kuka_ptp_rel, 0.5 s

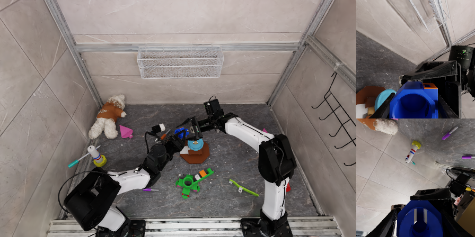R joints 28 115 90 -23 -66 102, 356 47 217, -16 94 -30, -80 -31 -52, 60. L joints -39 85 31 52 -7 -52, 351 52 218, 85 -52 -4, -29 -54 79, 50. Camera -122 67 897, 64 -1 -77, -1 -100 0

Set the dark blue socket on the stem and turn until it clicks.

R: PTP_REL {A1 -0.03, A2 0.03, A3 -0.08, A4 0.05, A5 -0.03, A6 -0.03}
R: GRIP(60.7)
L: PTP_REL {A1 0.23, A2 -0.15, A3 0.06, A4 -0.25, A5 0.16, A6 0.01}
L: GRIP(34.8)
